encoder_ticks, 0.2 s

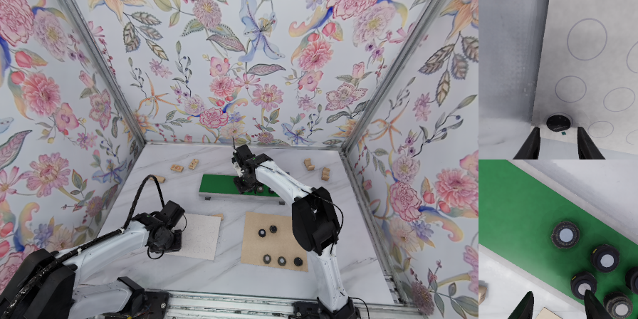R joints 33 128 109 -53 0 2, 424 -23 85, 26 18 -95, 53 -85 -2, 48. L joints -24 76 34 -44 -3 -34, 183 236 26, 9 2 -100, 18 -98 0, 37. Camera -44 -36 809, 65 4 -76, 6 -100 -1
2427,3505,3288,1443,2053,2067,48,1773,2908,2433,1547,2014,1666,37

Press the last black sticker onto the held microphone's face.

2426,3382,3128,1548,2040,1999,48,1776,2911,2428,1555,2017,1667,37
